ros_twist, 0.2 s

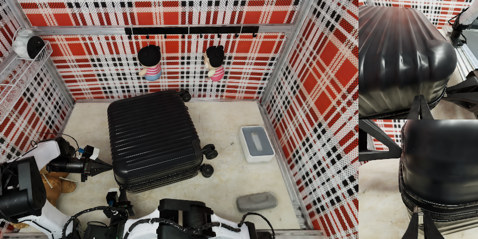R 169 157 100, 99 6 -12, 7 -100 5, 9. L 233 205 169, 7 -94 -32, -99 -9 5, 0. Camera -122 -67 885, 64 0 -77, -1 -100 -1

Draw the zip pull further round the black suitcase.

right_twist: {linear: {x: 0.001, y: -0.003, z: -0.001}, angular: {x: -0.01, y: 0.01, z: 0.00}}
right_gripper: {position: 0.010}
left_twist: {linear: {x: 0.000, y: 0.000, z: 0.000}, angular: {x: 0.00, y: 0.00, z: 0.00}}
left_gripper: {position: 0.000}
